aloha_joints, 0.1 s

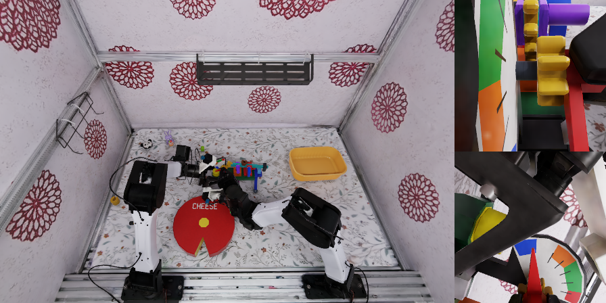R joints 54 120 59 52 40 -104, 388 64 131, 96 26 -11, 1 37 93, 17. L joints -8 127 75 -7 71 58, 417 86 69, 3 -96 -27, -100 -3 -2, 60. Camera -129 61 885, 64 -1 -77, -1 -100 0
[-0.137, 2.216, 1.315, -0.123, 1.246, 1.006, 0.69, 0.947, 2.094, 1.034, 0.904, 0.692, -1.818, 0.19]

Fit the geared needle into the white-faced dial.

[-0.140, 2.219, 1.319, -0.133, 1.256, 1.007, 0.55, 0.934, 2.104, 1.057, 0.892, 0.686, -1.818, 0.02]
